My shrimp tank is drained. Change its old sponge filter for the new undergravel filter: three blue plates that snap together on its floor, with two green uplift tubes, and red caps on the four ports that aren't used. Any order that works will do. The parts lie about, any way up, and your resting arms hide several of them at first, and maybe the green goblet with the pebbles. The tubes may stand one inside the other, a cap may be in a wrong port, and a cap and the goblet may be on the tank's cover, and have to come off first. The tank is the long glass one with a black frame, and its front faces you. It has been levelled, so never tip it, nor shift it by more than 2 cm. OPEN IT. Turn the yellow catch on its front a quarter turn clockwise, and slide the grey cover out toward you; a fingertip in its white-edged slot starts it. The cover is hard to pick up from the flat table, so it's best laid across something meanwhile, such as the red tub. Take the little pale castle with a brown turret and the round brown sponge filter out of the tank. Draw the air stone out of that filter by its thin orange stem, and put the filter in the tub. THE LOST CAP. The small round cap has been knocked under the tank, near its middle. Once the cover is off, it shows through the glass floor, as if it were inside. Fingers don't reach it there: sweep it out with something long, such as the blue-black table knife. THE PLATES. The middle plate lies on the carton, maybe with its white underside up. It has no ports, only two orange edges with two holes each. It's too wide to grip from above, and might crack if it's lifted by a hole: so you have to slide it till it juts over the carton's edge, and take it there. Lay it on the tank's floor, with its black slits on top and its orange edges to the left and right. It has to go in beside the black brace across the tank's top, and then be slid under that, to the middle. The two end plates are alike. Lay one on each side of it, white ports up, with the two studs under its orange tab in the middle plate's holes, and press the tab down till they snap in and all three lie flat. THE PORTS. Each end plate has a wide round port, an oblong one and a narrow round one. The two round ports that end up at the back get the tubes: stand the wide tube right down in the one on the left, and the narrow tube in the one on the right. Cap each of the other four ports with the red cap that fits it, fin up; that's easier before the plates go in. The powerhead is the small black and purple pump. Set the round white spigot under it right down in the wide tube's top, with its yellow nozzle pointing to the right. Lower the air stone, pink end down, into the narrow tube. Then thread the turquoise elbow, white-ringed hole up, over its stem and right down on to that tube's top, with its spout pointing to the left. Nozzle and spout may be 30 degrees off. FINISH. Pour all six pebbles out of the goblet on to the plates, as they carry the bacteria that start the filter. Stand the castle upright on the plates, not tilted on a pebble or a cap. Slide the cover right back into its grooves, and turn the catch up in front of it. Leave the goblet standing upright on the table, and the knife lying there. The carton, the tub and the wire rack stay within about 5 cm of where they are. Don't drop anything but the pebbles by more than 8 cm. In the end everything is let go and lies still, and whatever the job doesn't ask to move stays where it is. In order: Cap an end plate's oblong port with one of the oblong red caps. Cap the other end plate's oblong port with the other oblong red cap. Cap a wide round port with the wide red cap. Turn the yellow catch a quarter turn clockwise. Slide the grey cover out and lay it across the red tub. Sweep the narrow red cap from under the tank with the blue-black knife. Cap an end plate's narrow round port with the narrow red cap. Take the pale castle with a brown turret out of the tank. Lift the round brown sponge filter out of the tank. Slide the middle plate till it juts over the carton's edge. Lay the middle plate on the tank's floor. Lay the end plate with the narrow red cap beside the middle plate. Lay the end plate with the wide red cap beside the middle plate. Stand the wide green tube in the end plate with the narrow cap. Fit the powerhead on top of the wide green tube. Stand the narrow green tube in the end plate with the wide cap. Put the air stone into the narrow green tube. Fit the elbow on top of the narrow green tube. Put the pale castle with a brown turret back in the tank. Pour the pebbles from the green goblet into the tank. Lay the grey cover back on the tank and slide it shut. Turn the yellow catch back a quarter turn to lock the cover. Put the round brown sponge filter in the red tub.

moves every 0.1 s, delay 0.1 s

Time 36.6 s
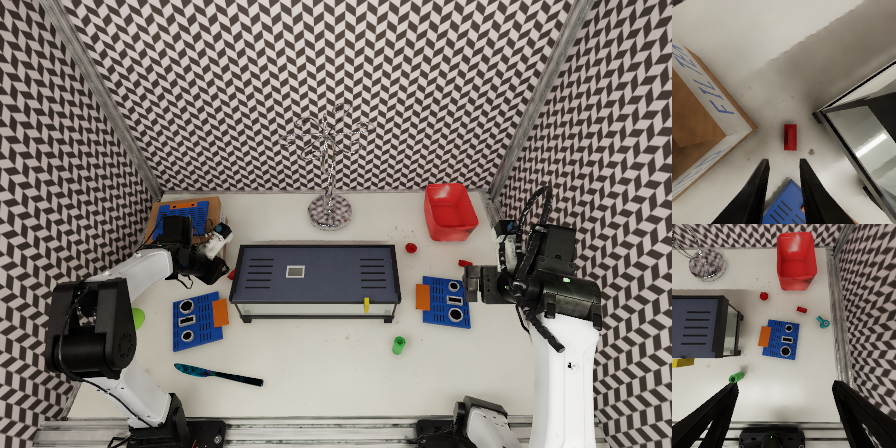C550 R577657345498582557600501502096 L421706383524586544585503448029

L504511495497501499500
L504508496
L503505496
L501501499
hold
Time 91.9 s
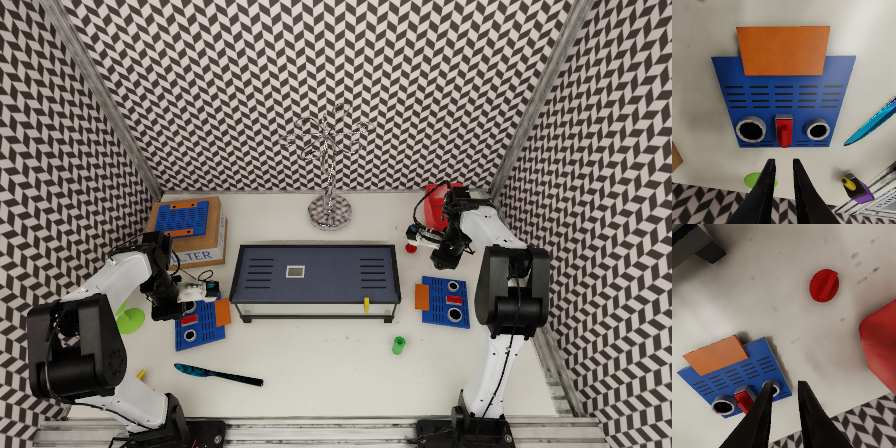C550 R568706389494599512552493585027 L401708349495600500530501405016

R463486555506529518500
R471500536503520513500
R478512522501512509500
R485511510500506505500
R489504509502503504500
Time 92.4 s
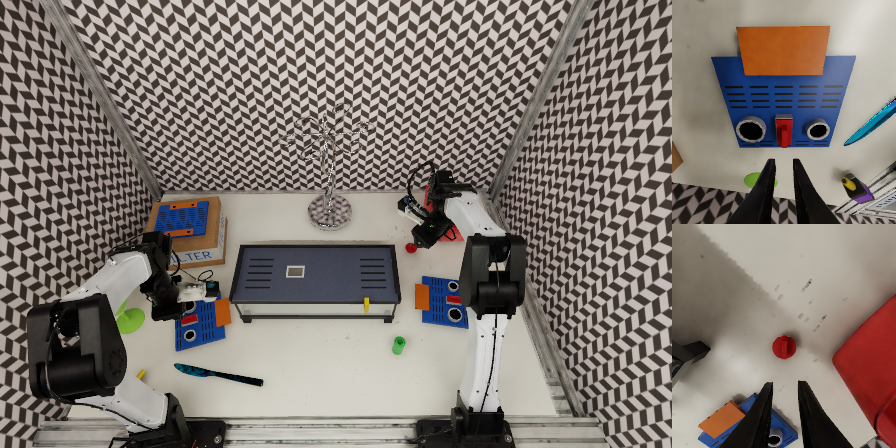C550 R559708405485597518574499568027 L401708349495600500530501405016

R491496508503502503500
R492494508503501503500
R492494506503500503500
R492494506503500503500
R493494506503500502500
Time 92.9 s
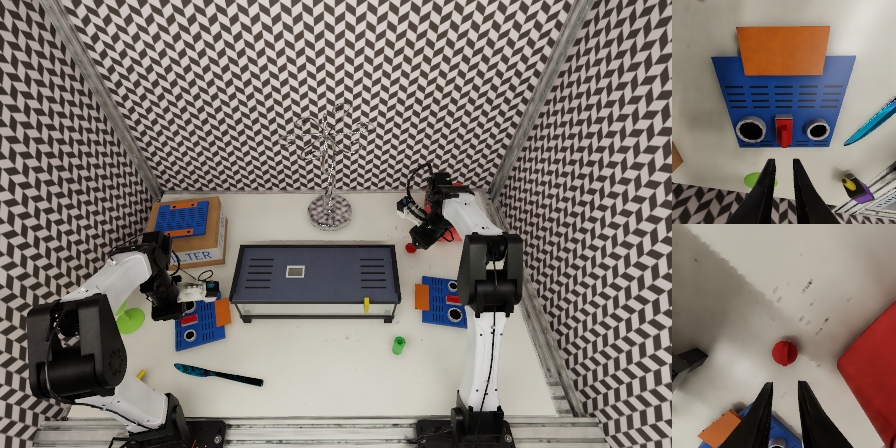C550 R558709406484597518575500566027 L401708349495600500530501405016

R494495505
R497495503
R499496503
R501496502
R501496502
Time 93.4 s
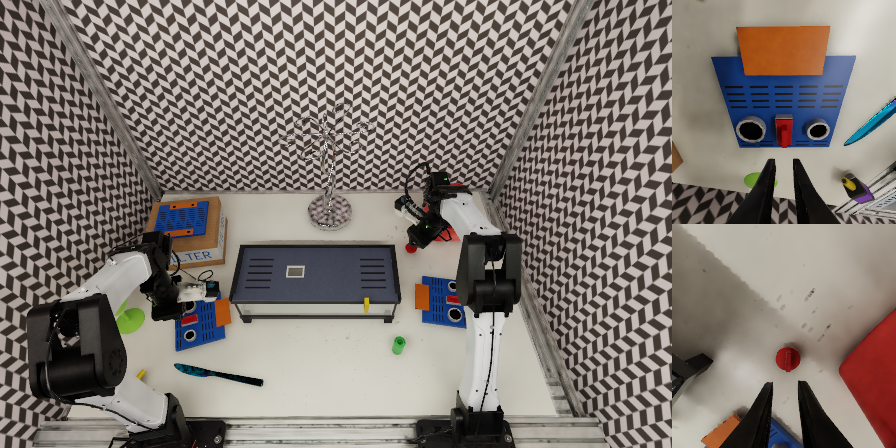C550 R556709406483596520575500566027 L401708349495600500530501405016

R501496502
R501496501
R501497501
R501498500
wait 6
R500506502500501500500
R500512505501502500500
R500514506501503500500
R499518505
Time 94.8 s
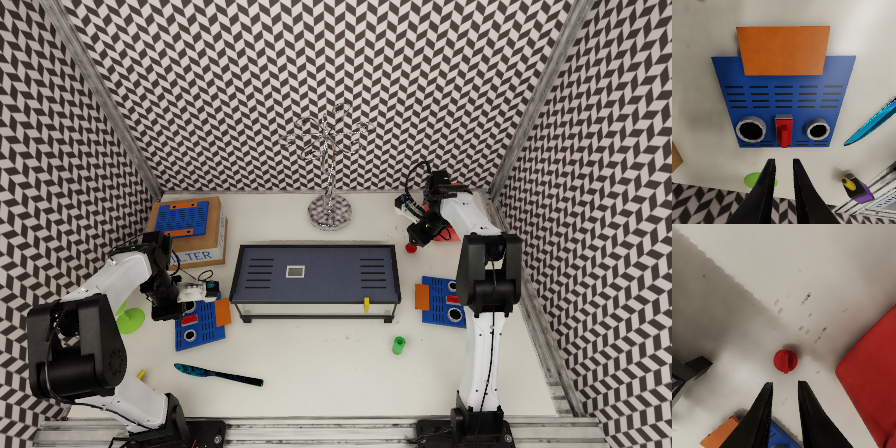C550 R556708408482596522576499565027 L401708349495600500530501405016

R499522502
R499526499497501500500
R499527497496501500500
R498530495495500499500
R498531494494500499500
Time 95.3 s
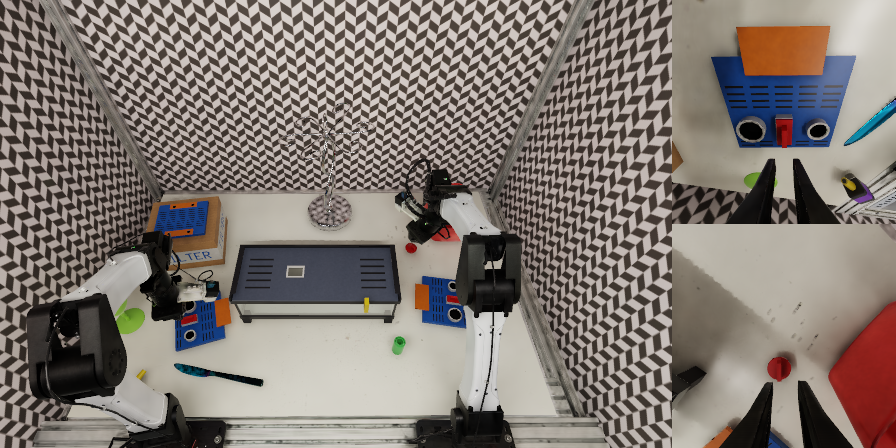C550 R556708411482595526577497564027 L401708349495600500530501405016

R497532494494500499500
R497531494494500499500
R498527494495500499500
R498524493495500499500
R499522493496500499500
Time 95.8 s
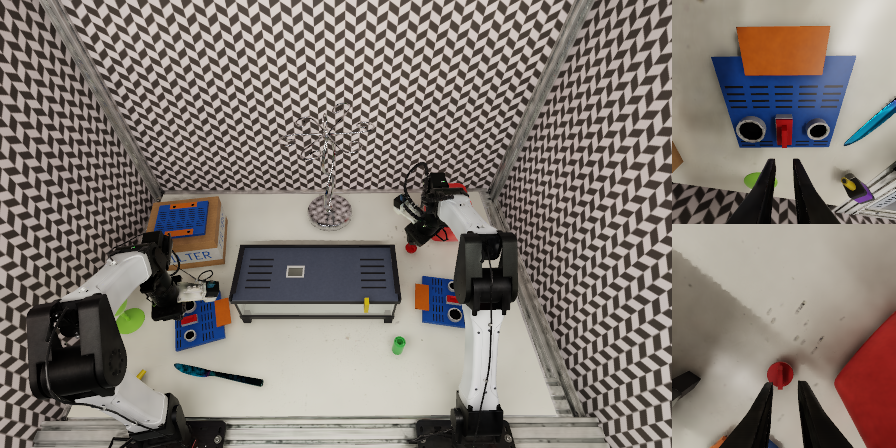C550 R556711411482595525577498564027 L401708349495600500530501405016

R499522493495500499500
R499522493495500499500
R499518494496500499500
R500513495
R501505497
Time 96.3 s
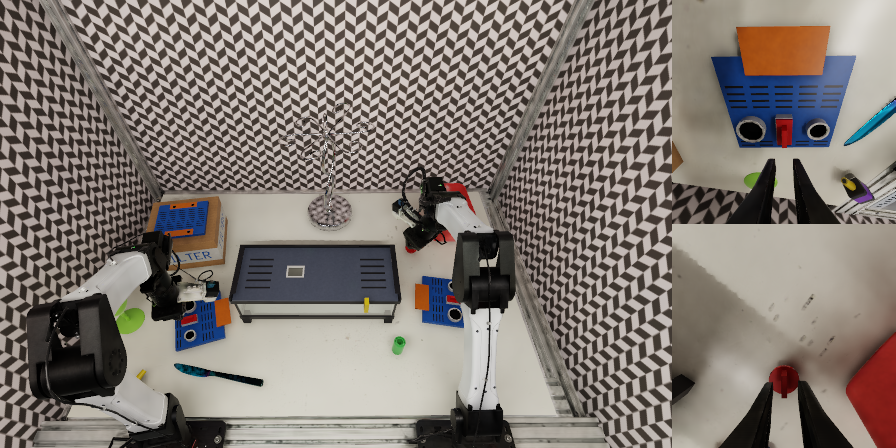C550 R555716409482596521577500564027 L401708349495600500530501405016

hold
R501499501
hold
R501499500500500500494
R500499500500500500494
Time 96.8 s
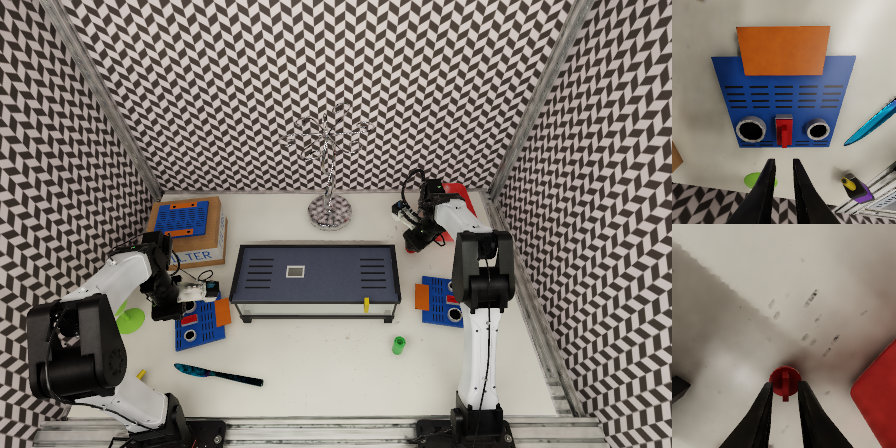C550 R555717409483596521577500564026 L401708349495600500530501405016

R500499500500500500488
R500499500500500500488
R500499500500500500490
R500499500500500500493
R500499500500500500495
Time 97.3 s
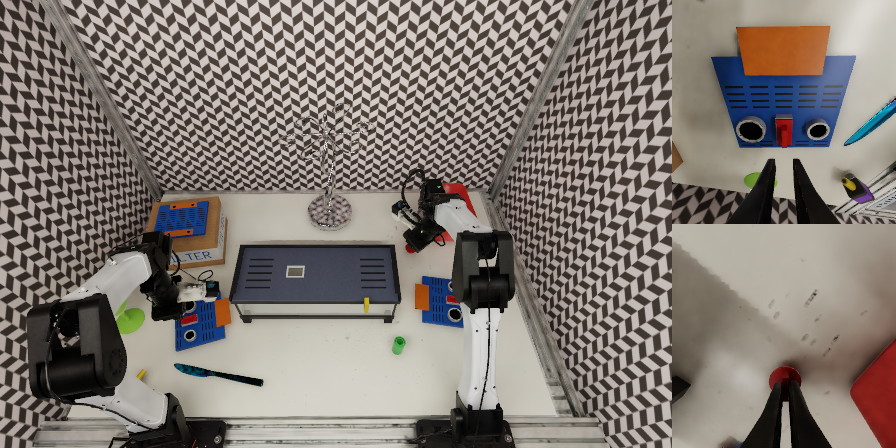C550 R555717409483596521577499564007 L401708349495600500530501405016

R500499500500500500495
R500499500500500500495
hold
R500499500500500500504
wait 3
R501487498499501500500
R501476497
R505467489500506500500
R508462484502511500500
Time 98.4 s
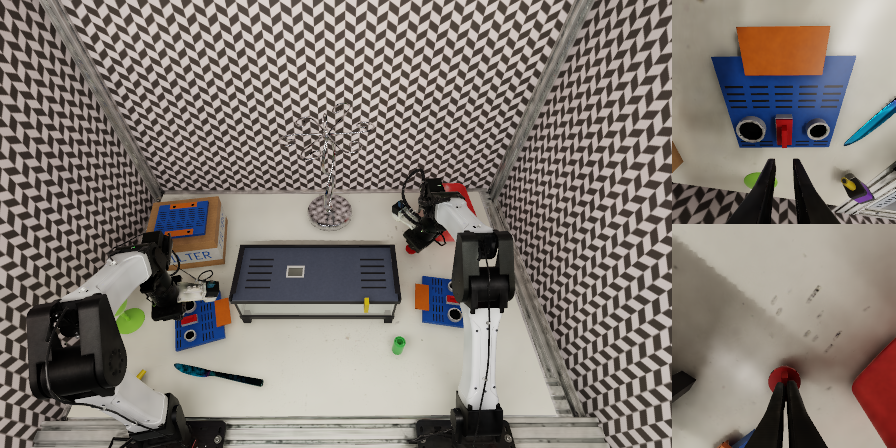C550 R555716408483597519577501563005 L401708349495600500530501405016

R516461463502520500500
R523463447502527500500
R528469437502531500500
R532474438504534500500
R534482440505536500500
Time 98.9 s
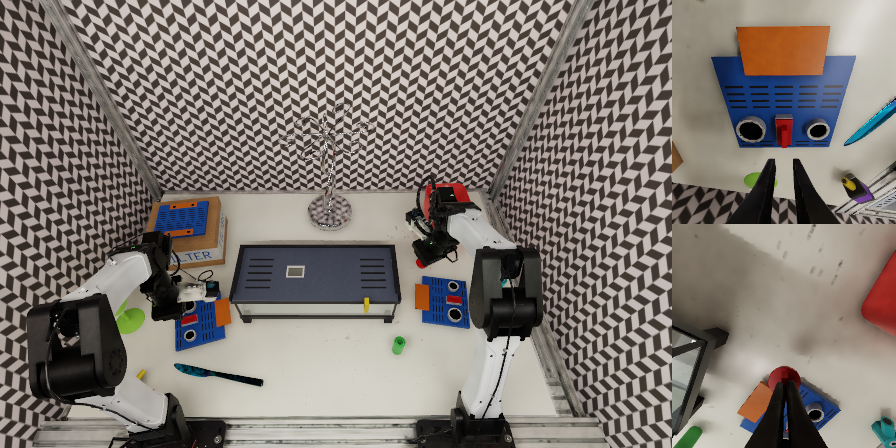C550 R561706387489598518590503543005 L401708349495600500530501405016

R533489439505536500500
R532494440505535499500
R531497440505534499500
R527501452505529499500
R523504463505524499500
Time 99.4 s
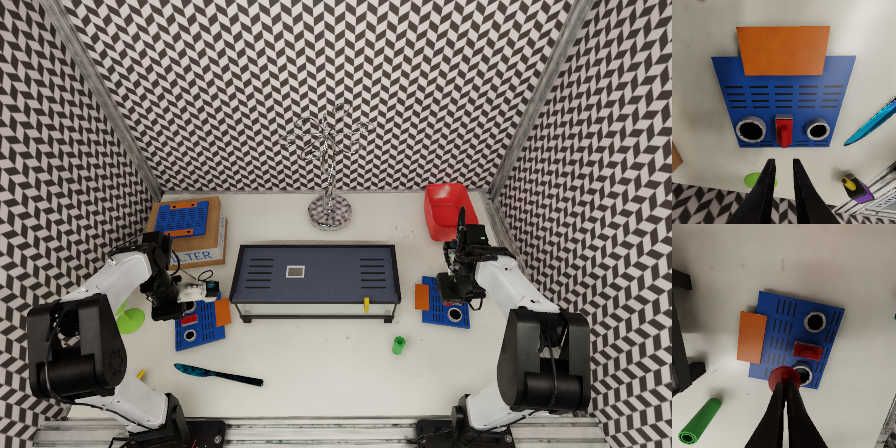C550 R572705358497598521600502502005 L401708349495600500530501405016

R515512482504515499500
R509519493503509499500
R506513502504504499500
R506506506504503498500
R506500507504502498500
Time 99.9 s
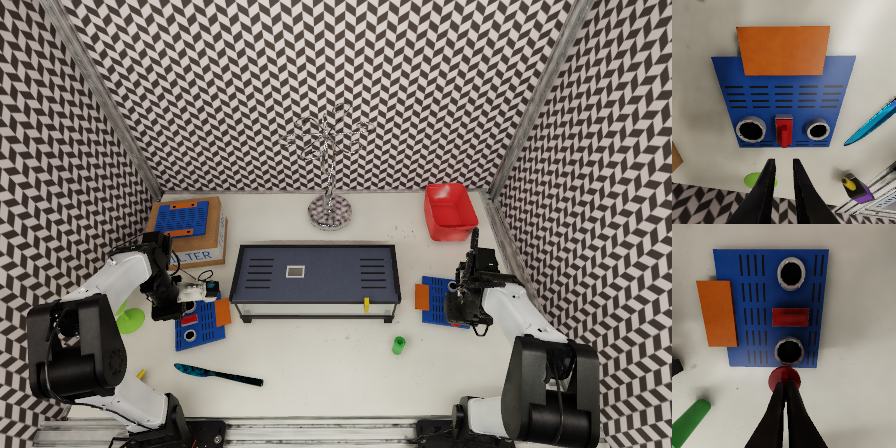C550 R576710348500598521599502487005 L401708349495600500530501405016

R505500506503502499500
R504500504503501499500
R504500503
R504500502
R503500501
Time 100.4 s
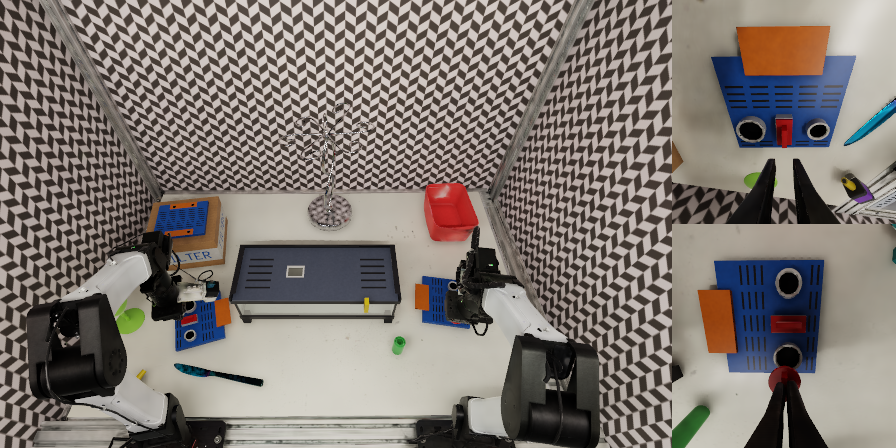C550 R576710350501597523599502486005 L401708349495600500530501405016

hold
hold
hold
hold
R501499503503500500500
R501498506506500499500
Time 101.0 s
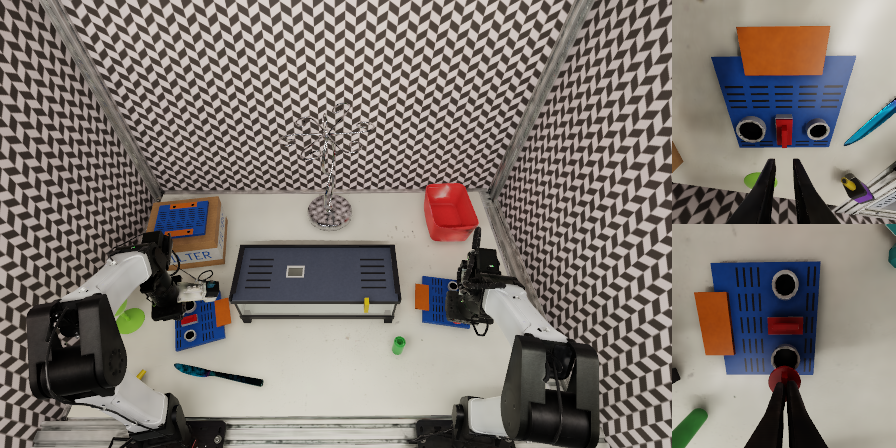C550 R577710350502597524599502486005 L401708349495600500530501405016

R501498509509500499500
R501497512510500499500
R501496512509500500500
R501498511510500500500
R502500510511500500500
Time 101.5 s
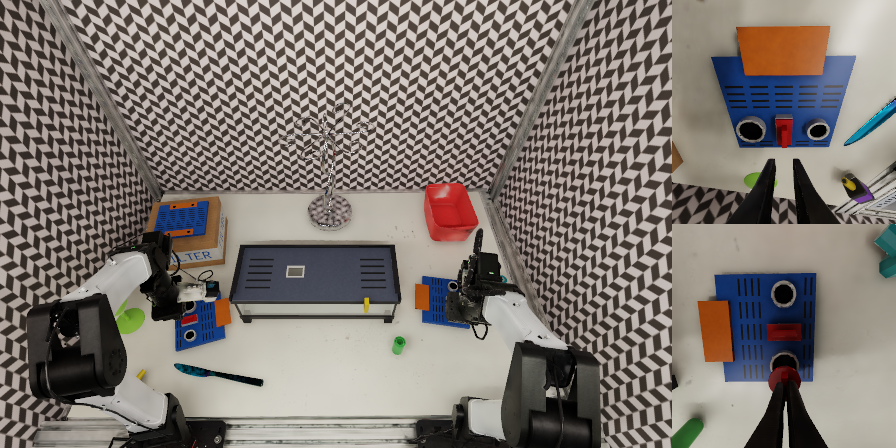C550 R578711352503595532599502485005 L401708349495600500530501405016

R501499508509499500500
R500497509507499500500
R498496509505498500500
R498497506503498501500
R497497504
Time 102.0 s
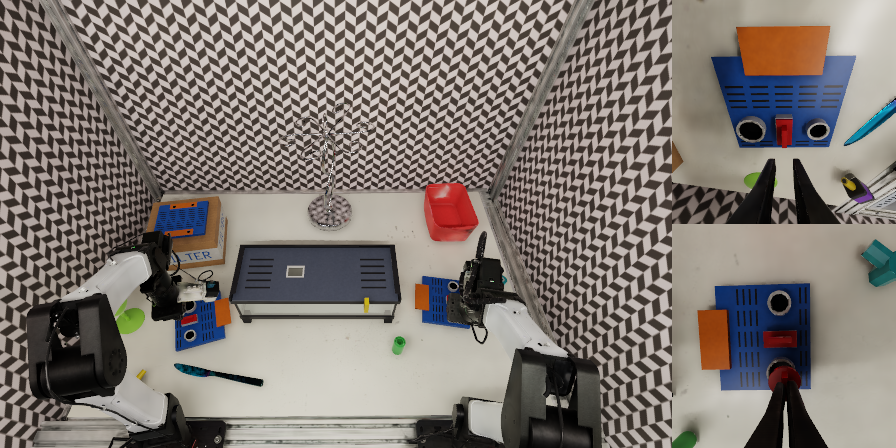C550 R579711353504592538599502484005 L401708349495600500530501405016

R497498504
R497498503
R498498503
R498498502
R499499501
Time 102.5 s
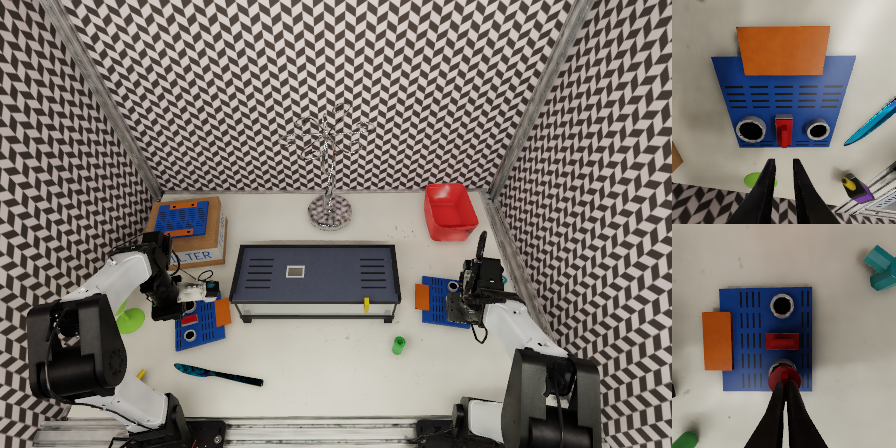C550 R578711354503592539599503485005 L401708349495600500530501405016

hold
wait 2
R500501501
R501502502
R501504501
R500507500
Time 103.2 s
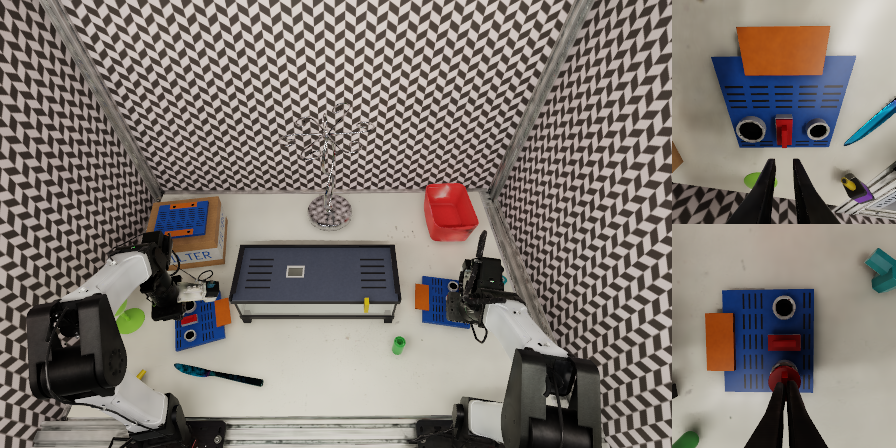C550 R578711354503591540599503486005 L401708349495600500530501405016

R500507498
R500508497
R500507496
R500507496
R500507496
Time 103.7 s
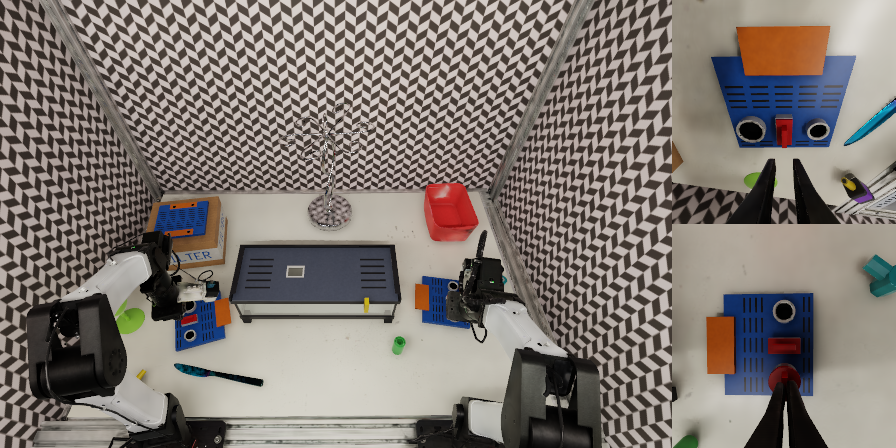C550 R578711355503591542599503486005 L401708349495600500530501405016

R500507496
R500506496
R500505497
R500503498
hold
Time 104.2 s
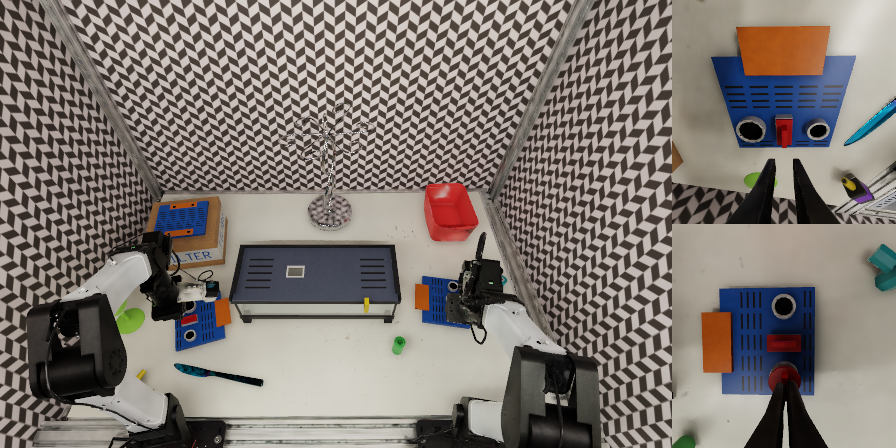C550 R578712354503592540599503486005 L401708349495600500530501405016

R500501499
R500501497
R500501496
R501501495
R501499495
R501498495
R501498495
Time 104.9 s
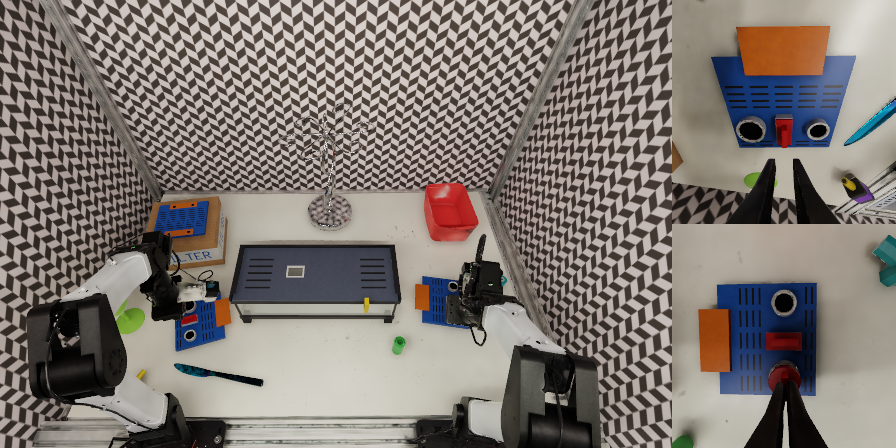C550 R578713353502592540599504486005 L401708349495600500530501405016

R501498496
R500497497
R500497497
R500497497
R500498497
R500499497
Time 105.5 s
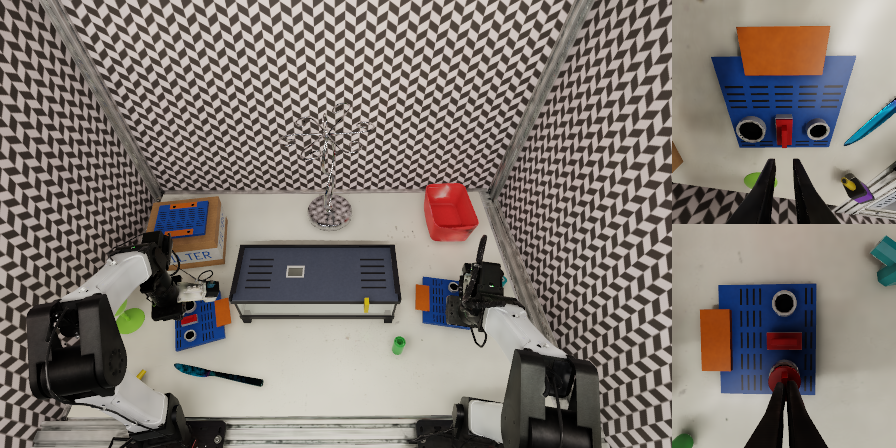C550 R578713353502591540599504486005 L401708349495600500530501405016

R500500498
R500501498
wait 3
R500502498494500500500
R500503497490501500500
R500502500488501500500
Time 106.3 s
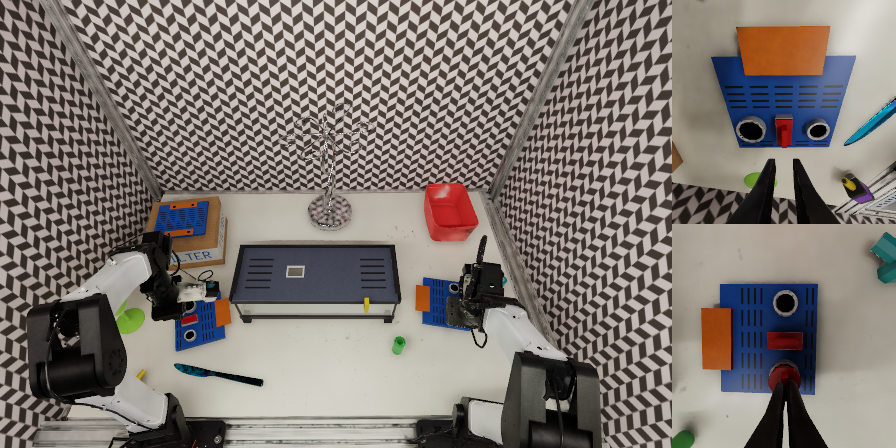C550 R578713352502592538599503486005 L401708349495600500530501405016

R502501505488501499500
R501501508491500499500
R501502509494500499500
R501502510
R501504510
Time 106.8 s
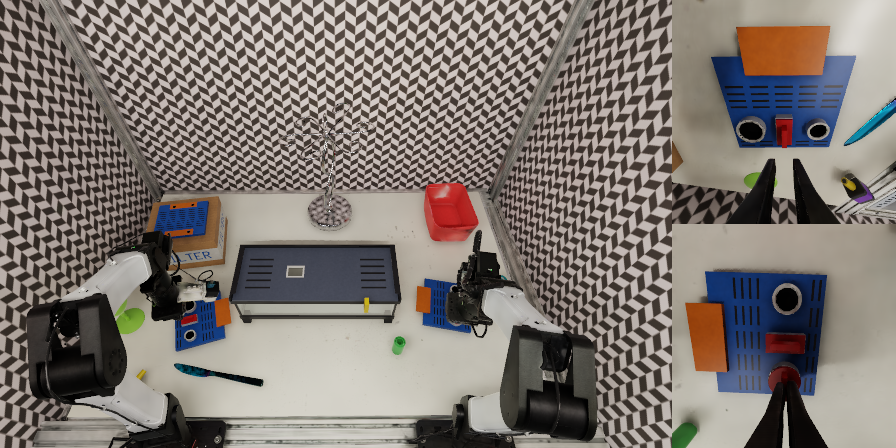C550 R578714352502597525599502486005 L401708349495600500530501405016

R501506509
R501506509
R501506509
R501506509
R501506509
R501506509
R501506509
R501506509
R501506509
R501506509501501499514
R501506509501501499511
R501505509501501499507
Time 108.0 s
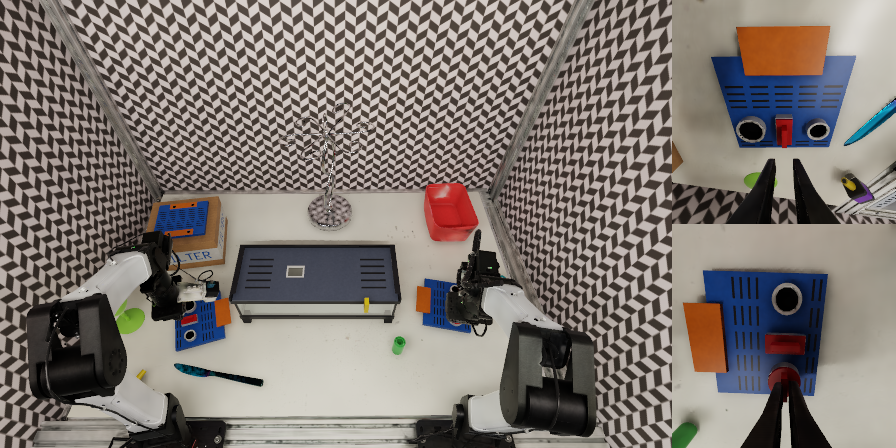C550 R578715352502597524599502486012 L401708349495600500530501405016

R500500508
R499500507
R499500506
R499491503500500500500 L497484496507500506519
R499482500 L495469492514500511519
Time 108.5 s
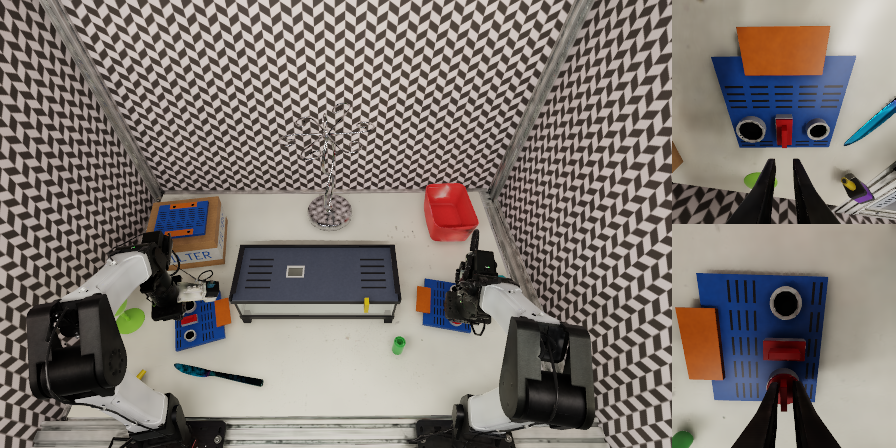C550 R579716353503597524599500485016 L401708349495600500530502405020

R499473502 L495446487527500519510
R499467504502500500500 L496430486536499525500
R499472503 L510439490541496524500
R499480500 L521454495542492521500
R499489497 L533477502542489511500
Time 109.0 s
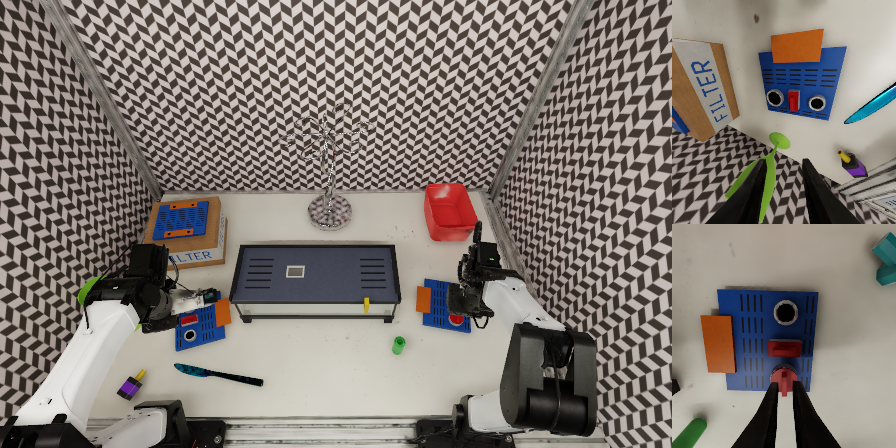C550 R579710354503597525599500485016 L405687342474589538521543412034

R499491499 L537486508543487504500
R499490501 L543488512549485490500
R499490501 L550484514554484480500
R500491502 L558481512555485468500
R500493502 L565477510555486460500
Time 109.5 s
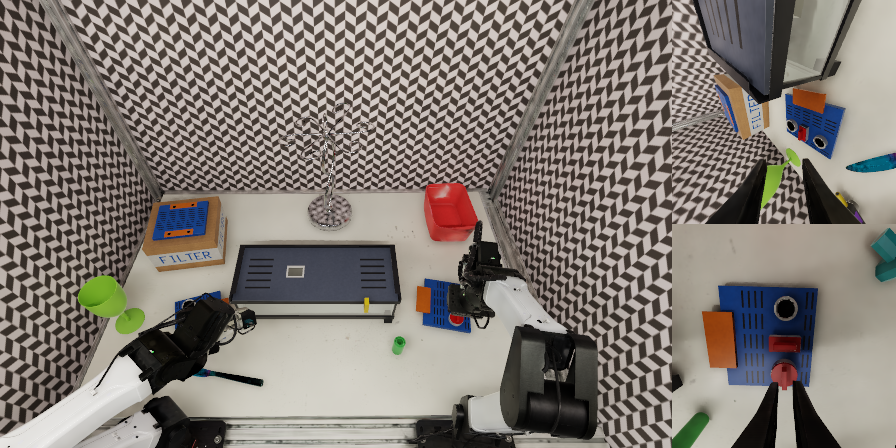C550 R578708353503597524599500485016 L427688340475562574518578440034

R500496501 L571477507549486455500
L576478504543487452500
L578476502538487448500
L578475500534489445500
L577471499530490442500
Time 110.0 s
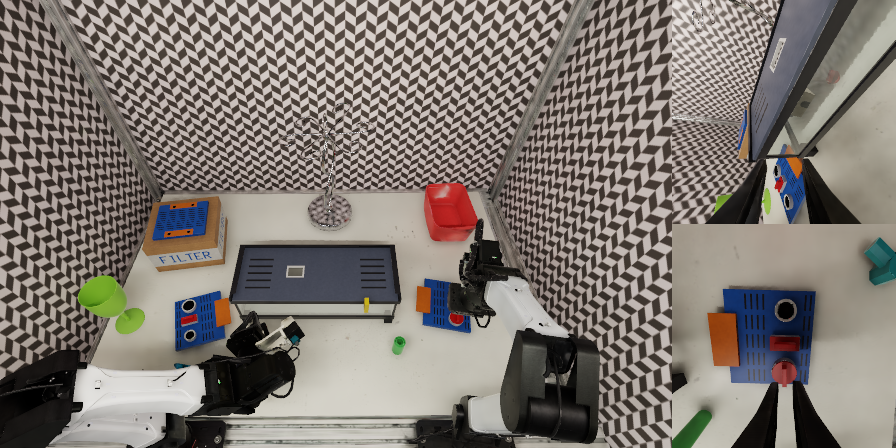C550 R578707354503597525599500485016 L457691339491531595546586477034

L578468498526491441500
L572469497521492443500
L565472495517493447500
L563476494514493448500
L565481493511494450500
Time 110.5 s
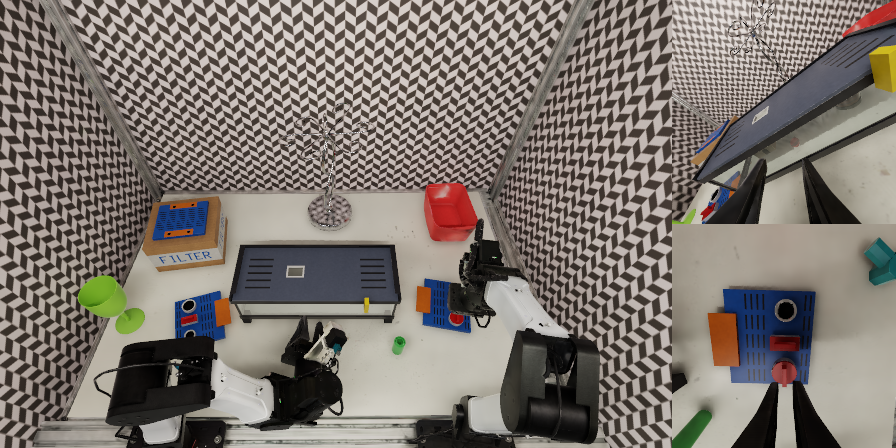C550 R578707354503597525599500485016 L488690338499510600584555496034

L566484492507495451500
L565486491504497453500
L544486500502497463500
L527491509501498474500
L507497510500498485500
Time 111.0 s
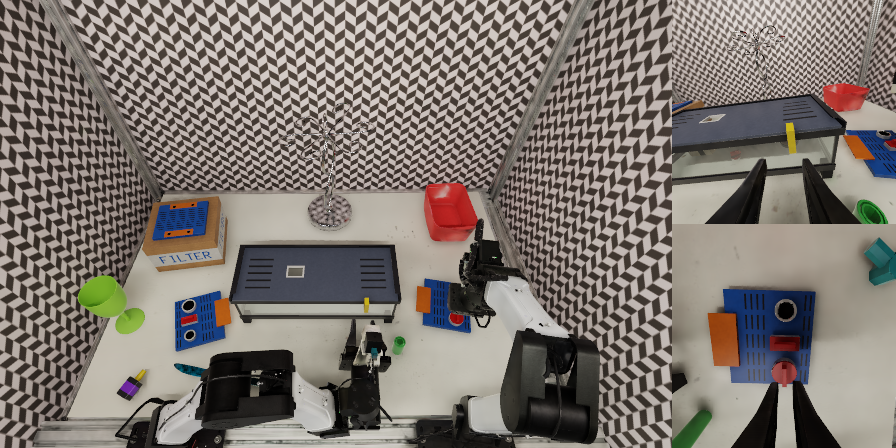C550 R578707354503597525599500485016 L514687336499502600600509500034

L502501506500498492500
L500503504500499495500
L501502501500499497500
L501502501500499497500
L501502501
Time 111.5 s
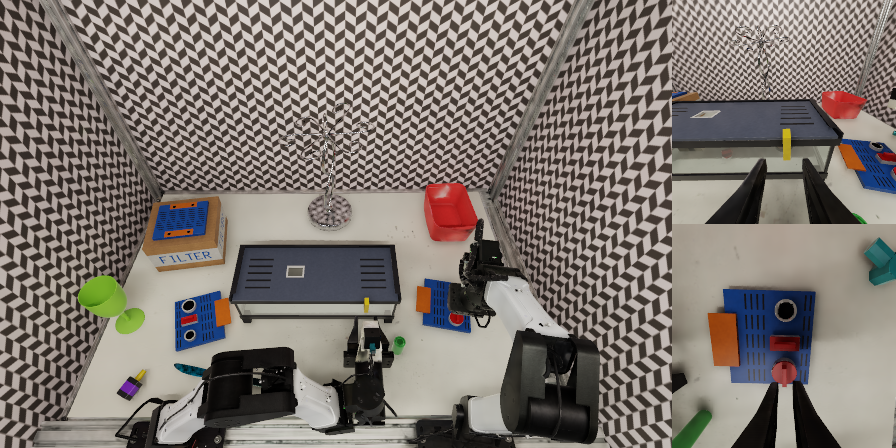C550 R578707354503597525599500485016 L515686338498502600600500502034

hold
hold
hold
hold
hold
hold
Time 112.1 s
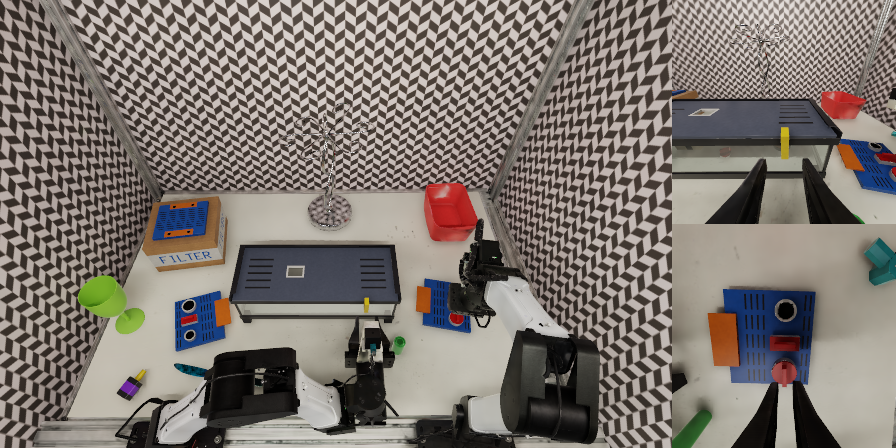C550 R578707354503597525599500485016 L516687338498502600600499502034

hold
hold
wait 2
L501500507
L501500513
L502501516500502501500
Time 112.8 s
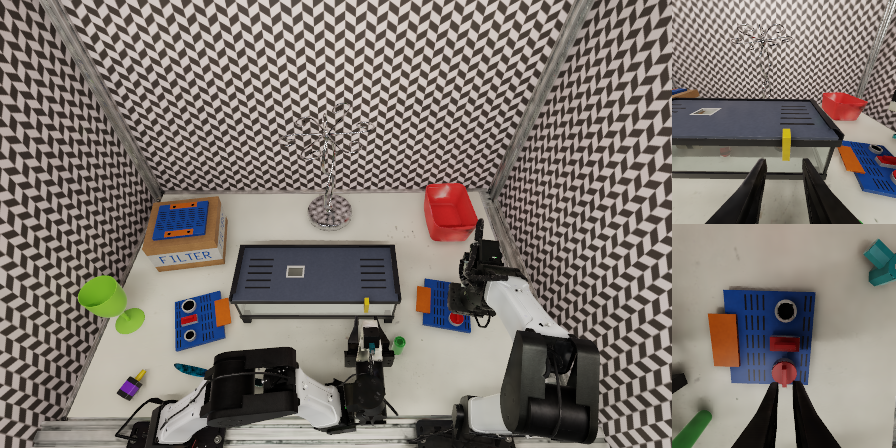C550 R578707354503597525599500485016 L515687339497502600600498503034

L503502512500503502500
L505501508500503502500
L505500506500503502500
L504499507500503501500
L503500509
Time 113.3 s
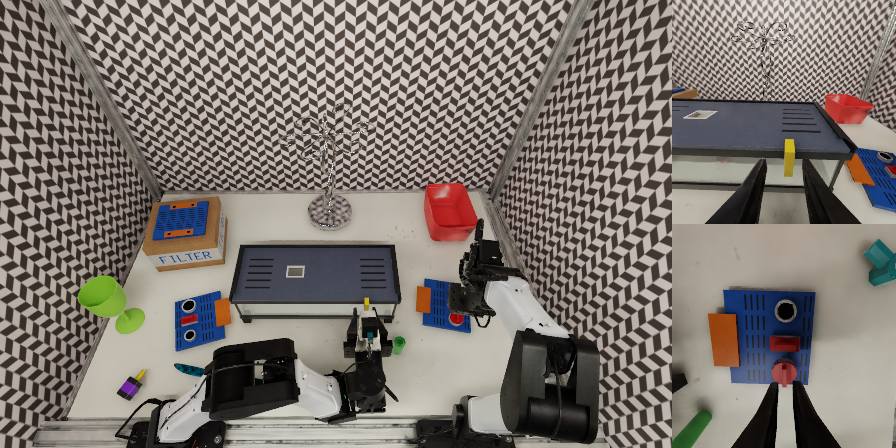C550 R578707354503597525599500485016 L515687344496502600600497504034

L503500509
L504499508
L504499505
L505498502
L504499500500502502495
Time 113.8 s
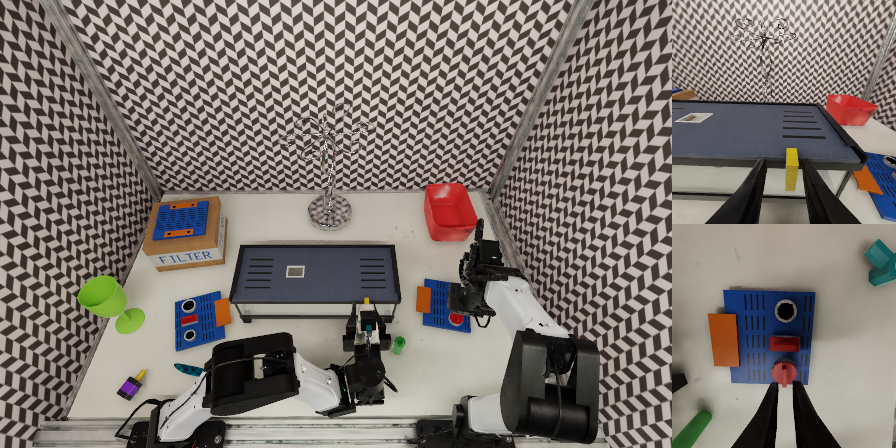C550 R578707354503597525599500485016 L514687347496502600600497504034

L504498499500502502495
L504498499500502501492
L504499499500502501492
L503499499500502501492
L502499499500501501492
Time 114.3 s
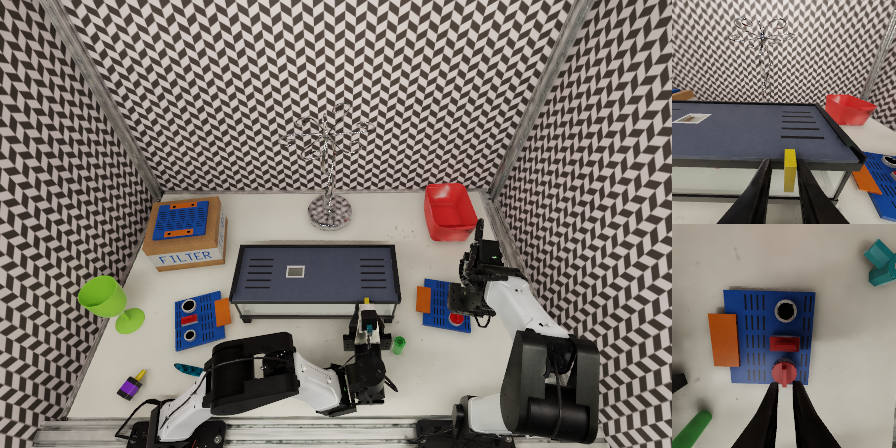C550 R578707354503597525599500485016 L515687347497502600600497504022

L502499499500501501492
L501499499500500501492
L499499500500500500494
L498499500500499500495
L497499500500499500495
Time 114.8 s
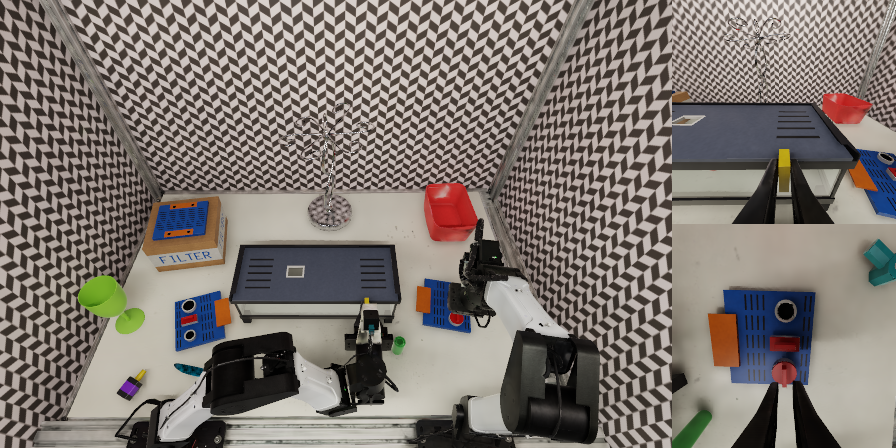C550 R578707354503597525599500485016 L516687347499502600600499501010

L498499500500499500495
L498499500500499499495
L498499500500499499506
L498499500
L498499500
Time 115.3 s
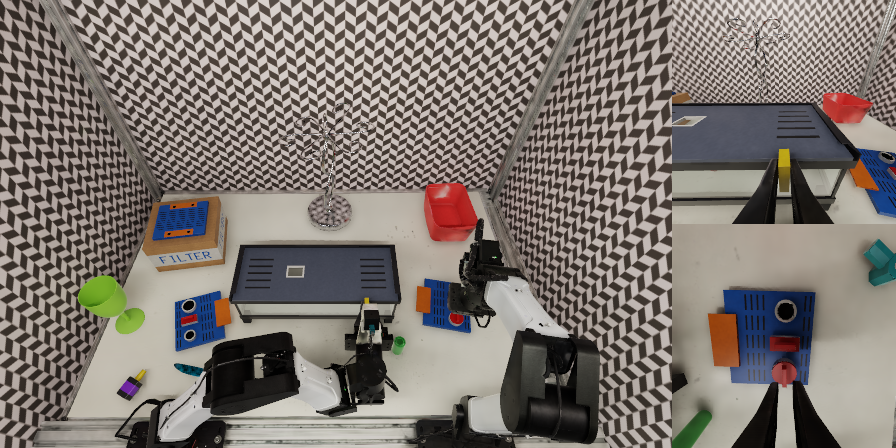C550 R578707354503597525599500485016 L516687347499502600600499501010

L498499500
L498499500
L498499500
hold
L498499500
L498499500
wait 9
L500500499500499513500
L502500499500499527500
L504500500500499544500
L504501501500498557500
L505502501501498563500
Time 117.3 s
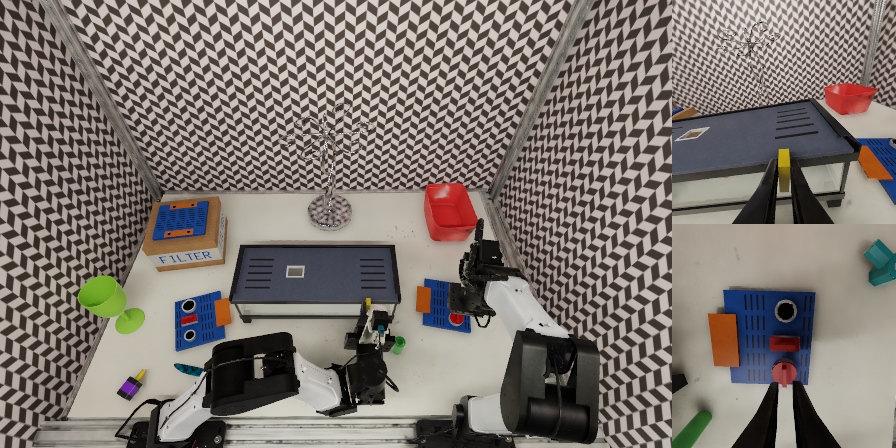C550 R578707354503597525599500485016 L517687347500502600598522500010

L506503501501497565500
L506504501501497566500
L505505501501497566500
L504505501501497564500
L503506501501497563500
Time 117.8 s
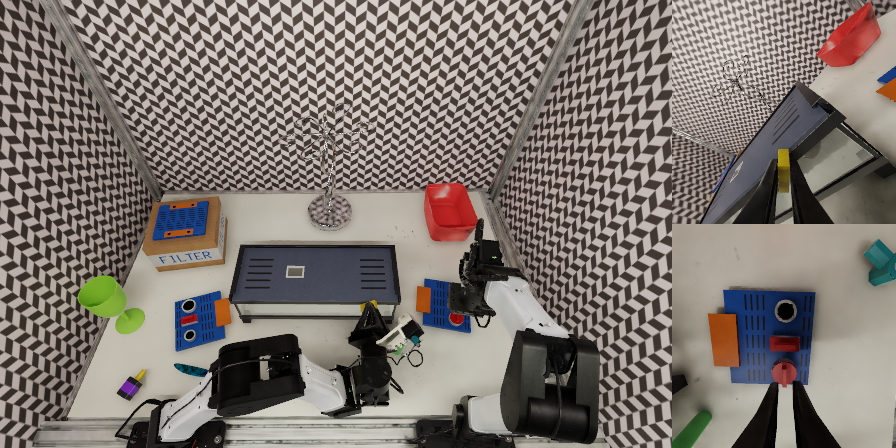C550 R578707354503597525599500485016 L520689347499500600555584500010

L502505501501497552500
L501504501501497541500
L500502501501497525500
L500501501501497514500
L500500501501497506500
